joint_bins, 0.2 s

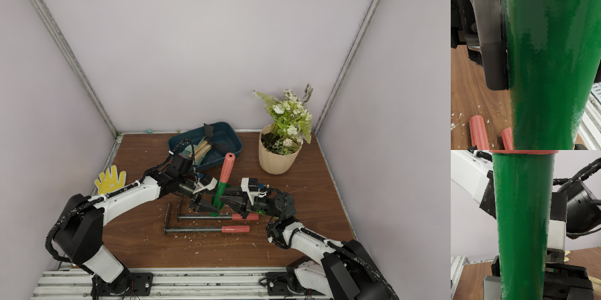R joints 27 68 19 64 -51 15, 209 -55 266, 19 96 18, 98 -19 -5, 22. L joints -35 96 65 -20 68 42, 213 -38 198, -34 -89 -29, -94 33 11, 57. Camera -127 -70 883, 65 1 -76, 0 -100 -1

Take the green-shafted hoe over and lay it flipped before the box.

128 128 128 128 128 128 0 128 128 128 127 128 128 160
